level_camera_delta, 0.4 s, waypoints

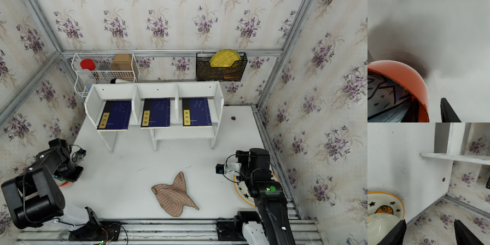R 233 675 372, -4 63 78, -7 -78 62, 59. L -528 816 351, -23 97 3, 95 24 -20, 25. Camera 864, 0 76 65, 100 0 0

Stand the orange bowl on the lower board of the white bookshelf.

R535538451460555508501 L500499500500500500501
